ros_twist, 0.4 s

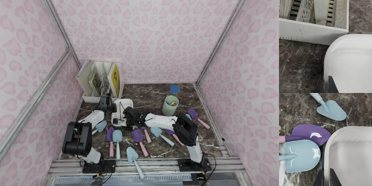R 241 178 82, 11 65 -75, 99 1 15, 7. L 404 258 85, 65 -12 -75, 1 -99 17, 7. Camera -119 60 894, 64 -2 -77, -2 -100 1

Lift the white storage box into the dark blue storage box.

right_twist: {linear: {x: 0.003, y: 0.010, z: 0.056}, angular: {x: 0.06, y: -0.02, z: -0.03}}
right_gripper: {position: 0.036}
left_twist: {linear: {x: 0.018, y: -0.002, z: 0.056}, angular: {x: -0.03, y: -0.10, z: -0.05}}
left_gripper: {position: 0.036}
